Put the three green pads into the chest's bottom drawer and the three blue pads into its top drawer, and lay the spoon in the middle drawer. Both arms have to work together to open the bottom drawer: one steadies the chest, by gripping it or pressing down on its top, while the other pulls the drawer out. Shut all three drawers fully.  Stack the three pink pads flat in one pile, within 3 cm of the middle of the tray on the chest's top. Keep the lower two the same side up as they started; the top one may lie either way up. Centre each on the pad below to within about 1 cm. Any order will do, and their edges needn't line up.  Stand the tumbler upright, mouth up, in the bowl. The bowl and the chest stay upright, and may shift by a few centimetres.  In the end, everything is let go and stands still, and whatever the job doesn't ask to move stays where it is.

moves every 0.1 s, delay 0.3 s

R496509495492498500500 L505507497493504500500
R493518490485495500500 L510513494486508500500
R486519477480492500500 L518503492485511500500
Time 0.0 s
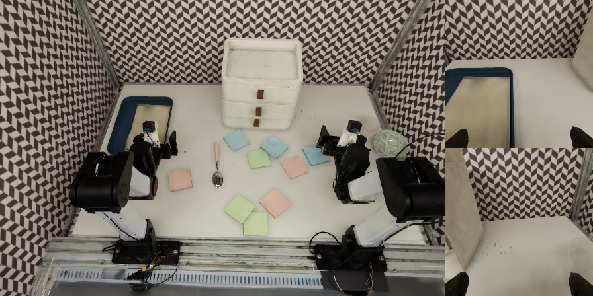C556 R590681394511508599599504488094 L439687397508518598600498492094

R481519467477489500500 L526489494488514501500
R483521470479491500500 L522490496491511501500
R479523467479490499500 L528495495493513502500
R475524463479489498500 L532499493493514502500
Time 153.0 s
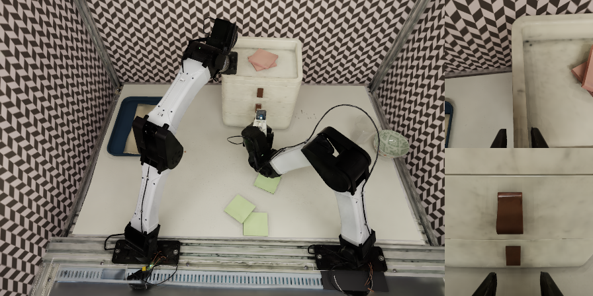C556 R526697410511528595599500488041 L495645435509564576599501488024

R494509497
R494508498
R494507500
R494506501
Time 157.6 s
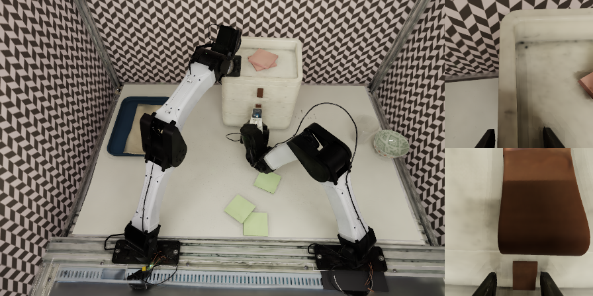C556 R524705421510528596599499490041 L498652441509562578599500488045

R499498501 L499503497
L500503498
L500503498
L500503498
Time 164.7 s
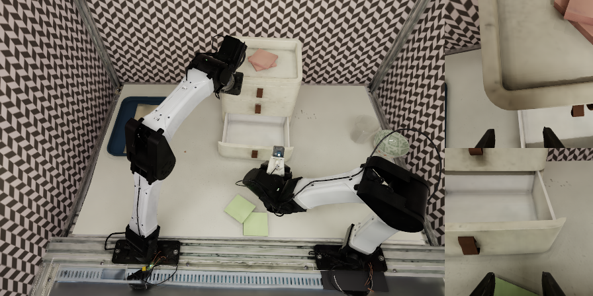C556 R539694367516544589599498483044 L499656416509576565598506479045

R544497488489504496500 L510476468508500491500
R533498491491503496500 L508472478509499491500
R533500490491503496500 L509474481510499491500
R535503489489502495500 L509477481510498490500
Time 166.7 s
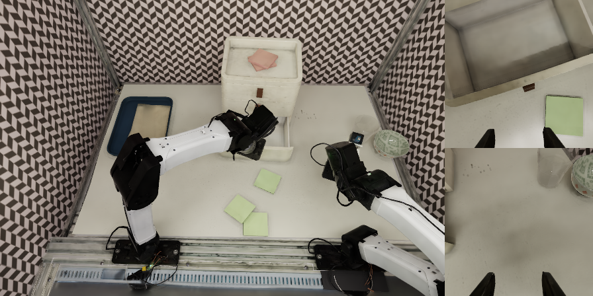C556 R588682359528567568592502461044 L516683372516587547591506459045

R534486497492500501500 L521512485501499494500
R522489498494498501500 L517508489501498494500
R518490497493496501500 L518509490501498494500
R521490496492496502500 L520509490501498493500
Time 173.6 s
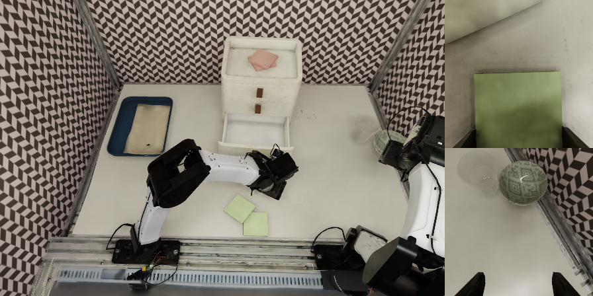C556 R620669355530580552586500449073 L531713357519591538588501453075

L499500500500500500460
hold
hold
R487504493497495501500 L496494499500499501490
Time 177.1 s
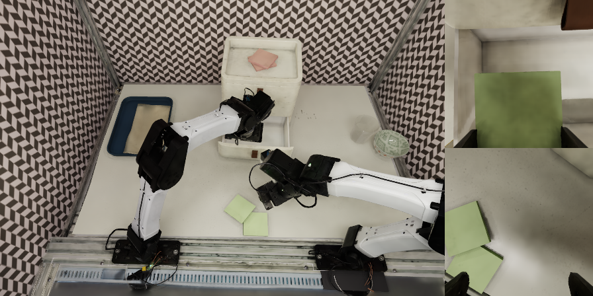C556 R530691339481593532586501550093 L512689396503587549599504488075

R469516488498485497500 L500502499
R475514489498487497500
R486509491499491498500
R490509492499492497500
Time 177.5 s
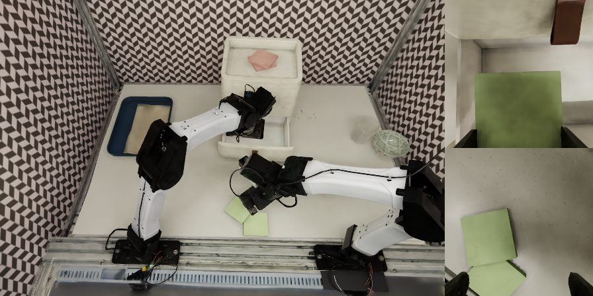C556 R516696338478594525577501564093 L513687396504586551599502488075

R493511492499492497500
R492513491498492496500
R493514491498493496500
R494512492498493496500
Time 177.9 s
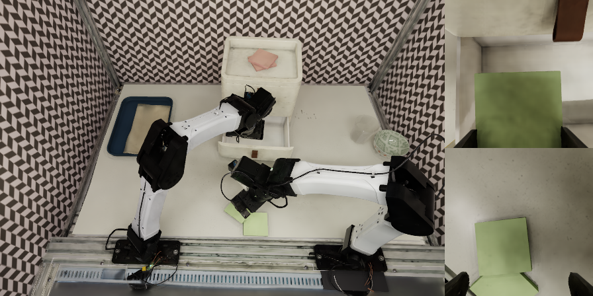C556 R512698337477594524573501568093 L513687396504586550599503488075

R494510492499494497500
R495510492499494497500
R495510491499494497500
R498509492498495497500
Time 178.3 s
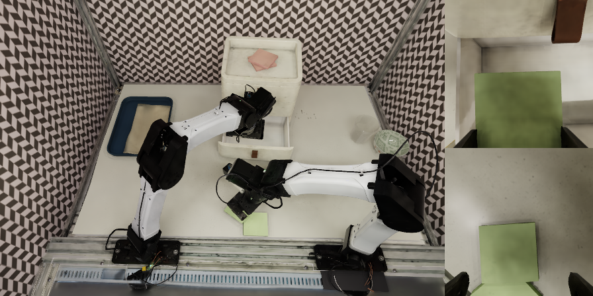C556 R509701336477595522570501571093 L513687397504586550599503488075

R500507493499496497500
R501505493499496497500
R502505494499497497500
R502505494499497497500
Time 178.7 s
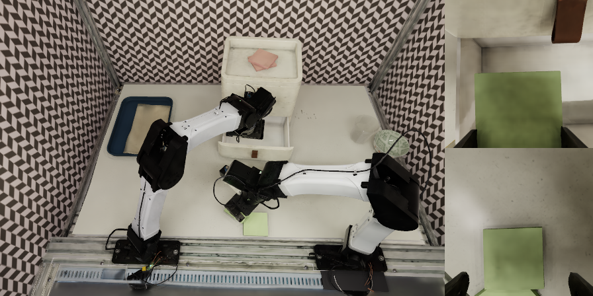C556 R507702336477595520568501573093 L513687397504586550599503488075

R503506493499497497500
R503505494499497497500
R503504495499498497500
R504504497
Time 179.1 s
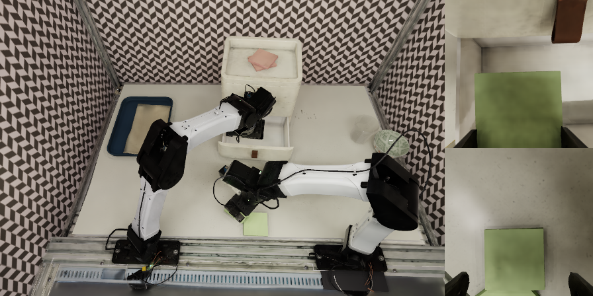C556 R507703335476595520567501574093 L513687397504586550599503488075

R504502498
R503501499
hold
hold
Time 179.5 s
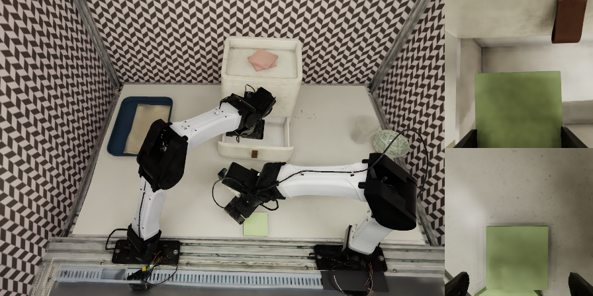C556 R507704334478596519565500576093 L513687397504586550599503488075

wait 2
R497507501 L501514503497500500490
R494514502500501501500 L502525506495500500490
R492516502 L502529506493500499490
R494516502 L501529507494500499490
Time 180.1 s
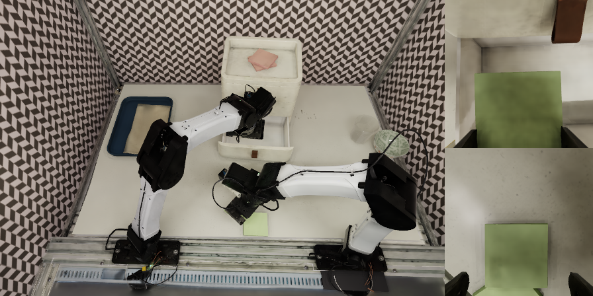C556 R508704334479596519565500576093 L513687397504586550599503488075

R497514501 L501521508496500498490
R499513500 L503515508
R500512500 L503513507
R500510500 L502510506
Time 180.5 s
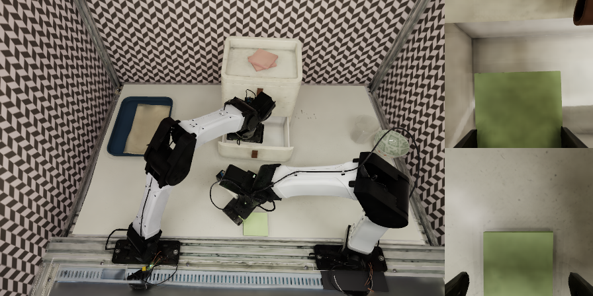C556 R506708335478596519565500576093 L513697398502590544599504488075

R500510500 L501510505
R501510500 L499512503498501500490
R501511500 L498514502
R502511499 L497515502497501501490
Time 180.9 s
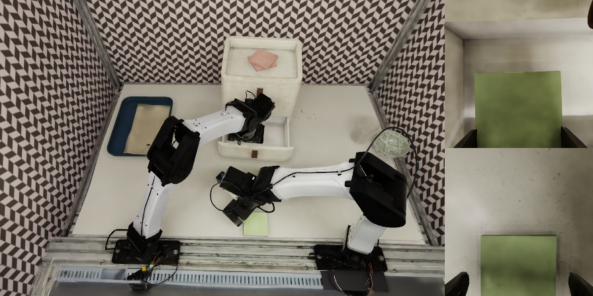C556 R506709335478596519565500576093 L514699400504589545599502488075

R502511500 L498513503
R502510500 L498508502
R502508500 L499505502
R501506500 L499502501
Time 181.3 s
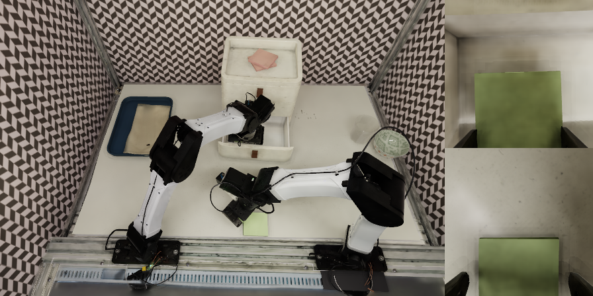C556 R506711335478596519565500576093 L514703400503590543599503488075

R502505500 L499502501
R502505499 L499502501
R502505499 L499503501
R502505500 L498503501
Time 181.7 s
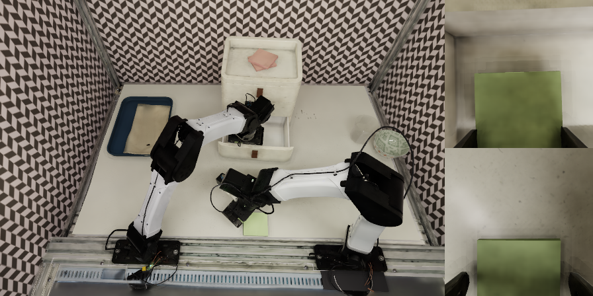C556 R505712335478596519565500576093 L514704401503590543599503488075

R501503500 L498503500
L499503499
L499503498
L499503498
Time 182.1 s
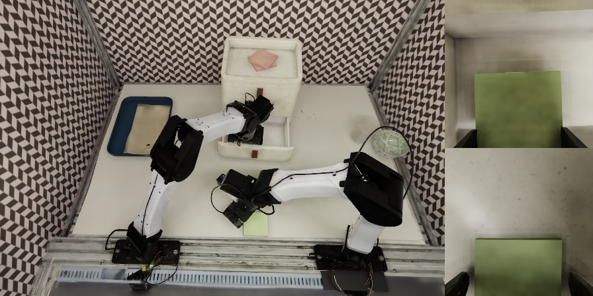C556 R506713335478596519565500576093 L514704401503590543599502488075

L499503498
L499503498
R501500500500500499460 L499502498499500501514
R501500500500500499460 L499502498499500501512
R501500500500500499460 L499502498499500501510
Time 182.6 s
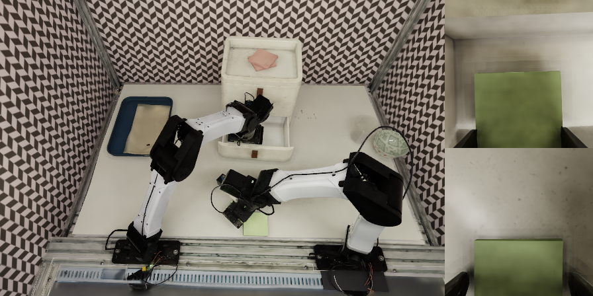C556 R506713335478596519566500575093 L514704401504590543599502488075

R501500500500500499460 L499501498
R500500500500500499460 L499501498
L499501498
R506491499499501497490 L499501498
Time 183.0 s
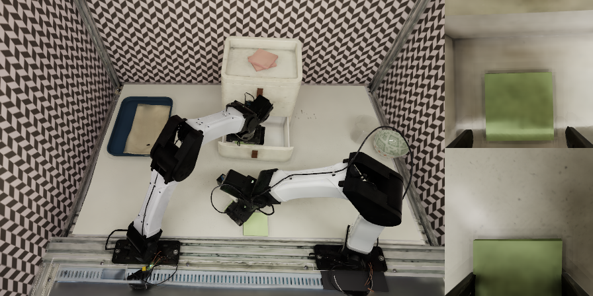C556 R506713335478596519566500575075 L514704401504590543599502488085

R511482497499502495490
R516470499499506497490 L498501498
R518458502501509501490 L498501498
R523451506503512504490 L497493496
R528451510505513506490 L496485493501499501500
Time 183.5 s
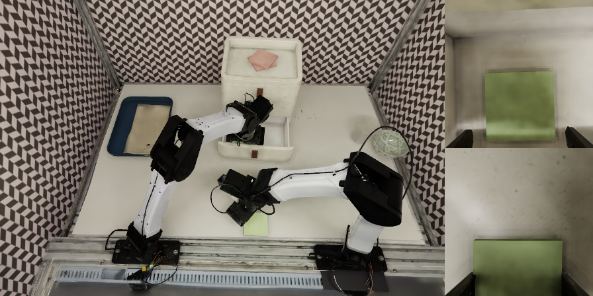C556 R508713334482597517566499575075 L514704401503591542599502488085

R528460511505512505490 L495481492
R535469512504512503490 L494475490
R541476511503512501490 L493467489
R541480510503511501490 L495463489503499500500
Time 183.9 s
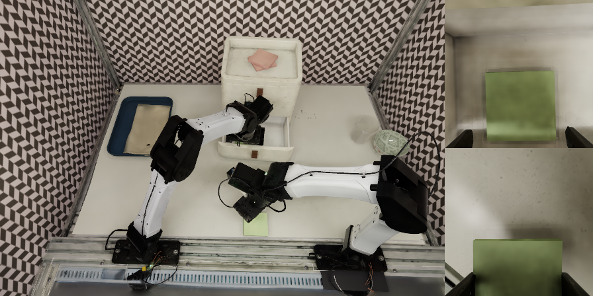C556 R515699334480596520574501567075 L513705400502591542599503488085

R541479511503510501490 L496458487504499499500
R541478511503510502490 L497455485504498499500
R538481511503509502490 L497457486503497498500
R539482512503508502490 L498458481503496498500
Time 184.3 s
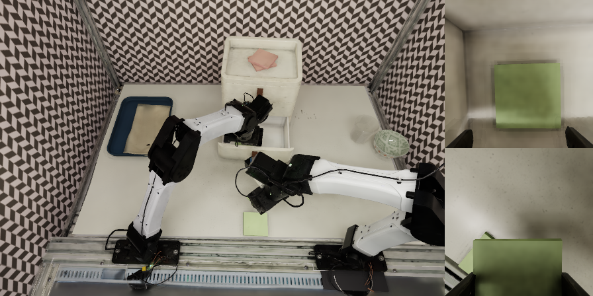C556 R526692336481595524581502559075 L511701397500592539599505487085

R539482512503508502490 L500457477503495497500
R535485511503506502490 L502457478504496496500
R534484512503505502490 L503459473504496495500
R534484514503505502490 L502464470504495496500
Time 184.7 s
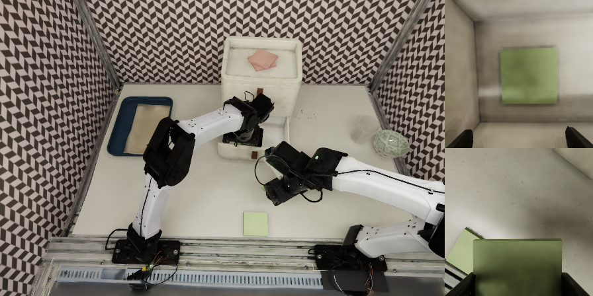C556 R538687341482594528588502547075 L510695391499593537599506488085

R530485515503504502490 L500471471503495497500
R528483519504504503490 L500478468501495497500
R526481523505503504490 L500483467501495497500
R524478526506504505490 L499484468501495497500
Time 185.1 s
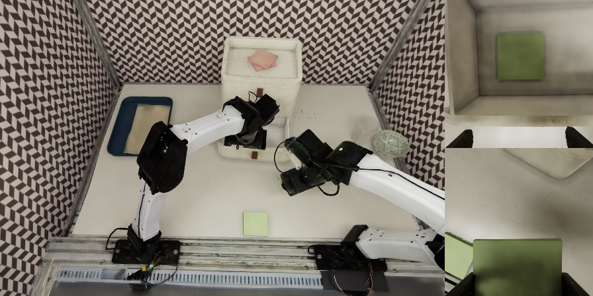C556 R550683346485594531593503537075 L513688382501593538599504489085

R519476532508504505490 L501485468501495497500
R515476536509505504490 L502486468501495497500
R513478540509506503490 L501489469501495497500
R506482546509507503490 L502492465500495497500
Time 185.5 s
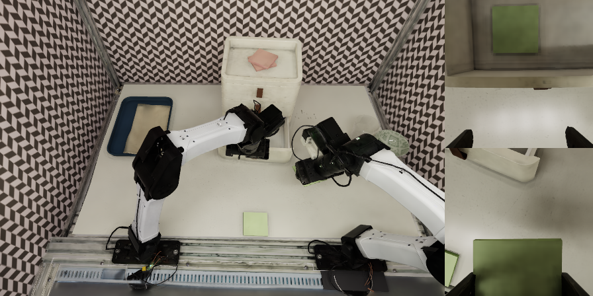C556 R560680352487593534596503528075 L513688372500594535599504490085

R500483550510508503490 L502494463499495497500
R497484544510507503490 L502492469499496496500
R489486544510508503490 L502494469499496496500
R484488545509510502490 L503496467498496496500
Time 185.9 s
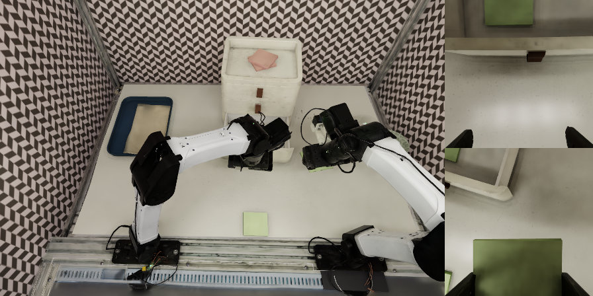C556 R564678362490593536598503519075 L515689362500595532600504491085

R483489544509511502490 L503496468498496496500
R476491541509511502490 L504497466497496496500
R471492538509511502490 L503498466496496496500
R471491535509510502490 L502497468496496496500
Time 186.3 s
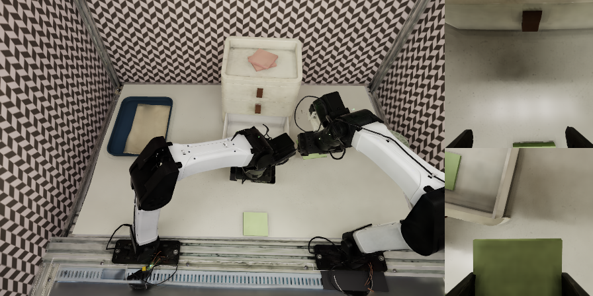C556 R562679373492592538599504512075 L516692352499595530600504491085

R469494535509510502490 L503498466495496496500
R469495534509511502490 L503499465495496496500
R469494532509510501490 L502499466495496496500
R467495531509510501490 L502501468495497496500
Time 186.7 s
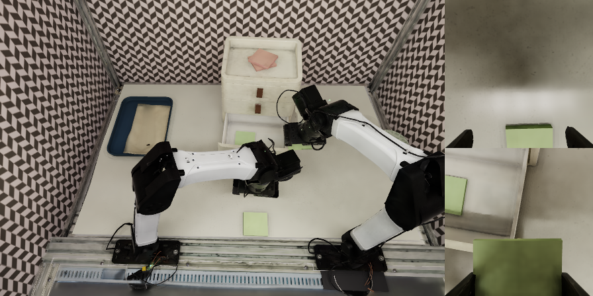C556 R553681382495592540600503505075 L517695343498597526600504492085

R469495529508510501490 L502501472495496496500
R471495527508510502490 L503500476496496496500
R478494523508509502490 L504498481497497495500
R483493519507507501490 L503499486498497496500
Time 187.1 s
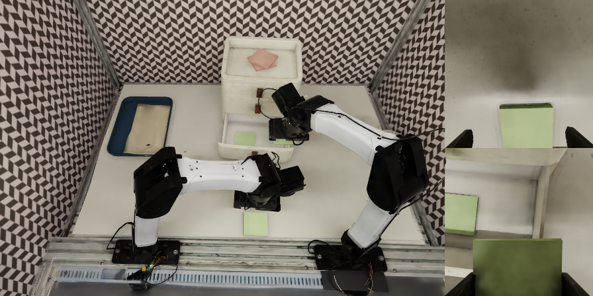C556 R542684390499591542600502497075 L517699332497598520600505492085

R485492517507506501490 L502500491498497496500
R486492517507505501490 L502500493498498497500
R488494513506504500490 L501500494498498497500
R490494512505504500490 L501500494499498497500
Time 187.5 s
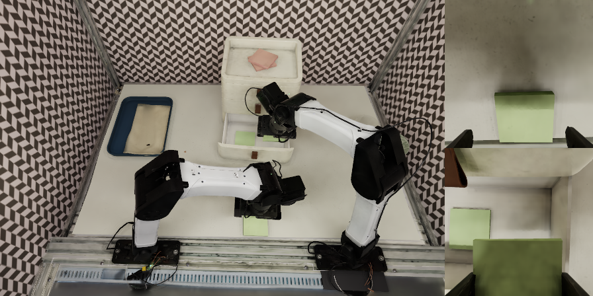C556 R535686395501590544600503491075 L518702327497598517600504494085

R491492512506503500490 L501501494
R491492512505503500490 L501500494499499498500
R492493511505503500490 L502500494
R492493511505502500490 L501500495
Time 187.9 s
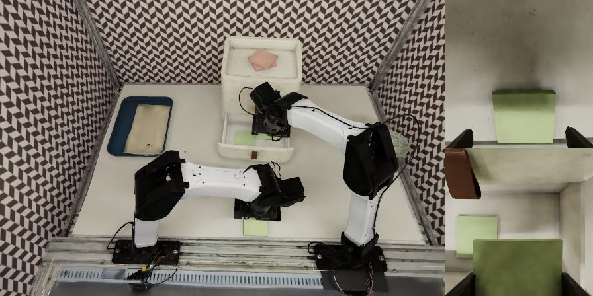C556 R532687397502590544599503488075 L518703326498599516600503494085

R495493508505502500490 L500499495
R497491507505501500490 L500498496
R498490507505501500490 L501498496
R498490507505501500490 L501497496
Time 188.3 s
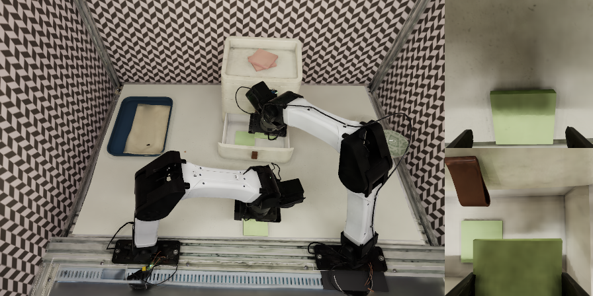C556 R530688398503589545599503486075 L518704326498599515600502494085

R498490507505501500490 L500497496
R498491506504501500490 L500497497
R498493505503501501490 L499497499
R498495504 L500497500
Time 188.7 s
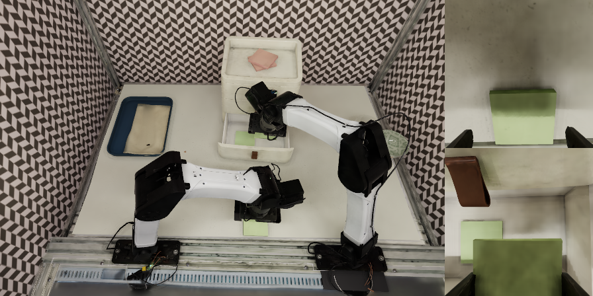C556 R530687398504589546599503486075 L518704325499599515600502494085

R499498502 L500497500
L500496500
L501496500
L501496500
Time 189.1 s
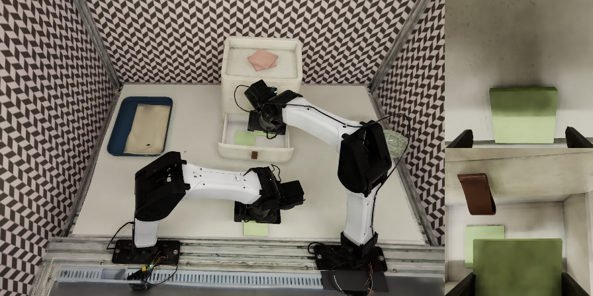C556 R530686400504588548599504485075 L518704325498599515600502495085

L501498500
hold
hold
hold
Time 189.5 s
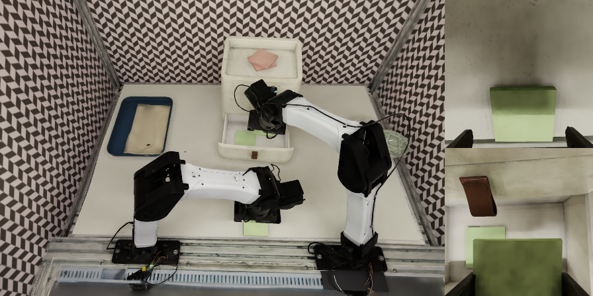C556 R530685400504587548599504485075 L518704325499599515600502495085

R499513503497499501490 L504508503500501499509
R498526507494499502490 L507517506500501499509
R498537507495499502490 L506523506500501499505
R498539504496499501490 L503526505
R501529502 L500524503
R502524500 L499522504499502503500
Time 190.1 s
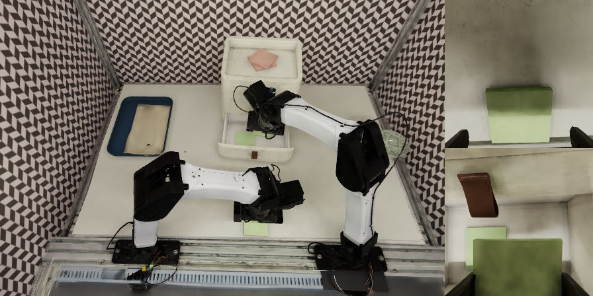C556 R528690401503589546599504485075 L520705325502599515600498495093

R502522499 L500519504499502503500
R504524497 L499520504499501503500
R504523496497499500490 L497519504499501504500
R504521496497499500490 L496517503499501504500
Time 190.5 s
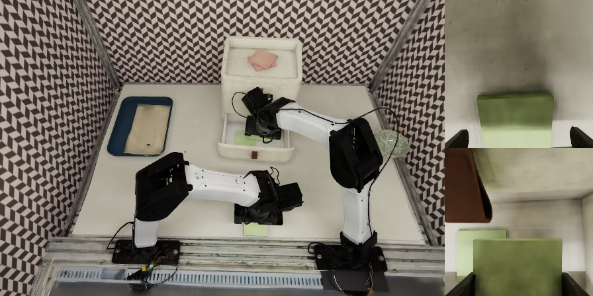C556 R528696402502588547599505485075 L520708325503599515600498494093

R504519496497499500490 L496514504499501504500
R505520495496499499490 L496513504499501504500
R505520494496499499490 L495513503499501504500
R505520494496499499490 L495513503499501504500
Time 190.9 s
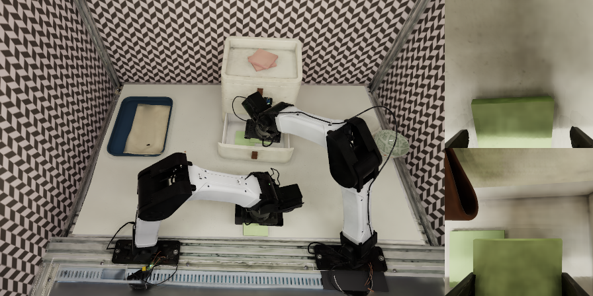C556 R528700402502588547599505485075 L520710325503599515600498494093

R505517494496499499490 L496511503499501503500
R505514495496499499490 L498507502
R505512496496499499490 L499502501
R505511495496499499490
